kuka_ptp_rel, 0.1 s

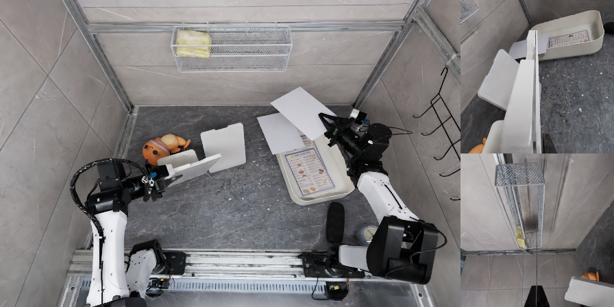R joints -9 78 47 29 -43 90, 418 -256 316, 83 56 -2, -3 0 -100, 0. L joints 16 49 47 -50 63 70, 222 211 275, 51 -79 -34, -85 -41 -33, 14. Camera -104 28 932, 52 3 -85, 2 -100 -2

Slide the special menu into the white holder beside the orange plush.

R: PTP_REL {A1 0.04, A2 -0.11, A3 -0.11, A4 0.53, A5 -0.08, A6 0.15}
R: GRIP(0.0)
L: PTP_REL {A1 -1.79, A2 -0.11, A3 -3.17, A4 6.04, A5 0.37, A6 -6.09}
L: GRIP(0.0)
